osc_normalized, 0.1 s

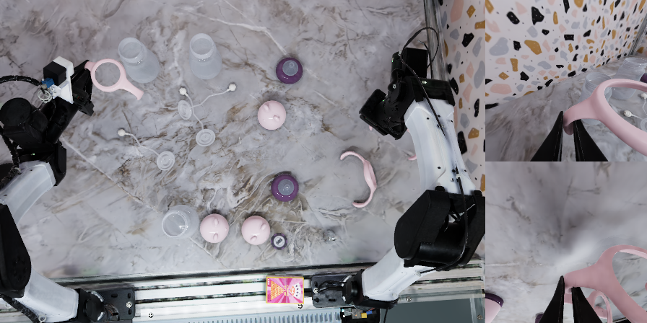R 386 -375 49, 1 -1 -100, -65 -76 0, 11. L 525 257 129, 86 -48 -18, -50 -87 -5, 11. Camera 221 -45 943, 10 -2 -99, -6 -100 1

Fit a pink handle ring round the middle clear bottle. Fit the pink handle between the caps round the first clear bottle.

[0.029, 0.043, 0.013, 0.004, -0.066, 0.067, 1.00, 0.079, -0.040, 0.012, 0.001, -0.008, 0.006, 0.99]
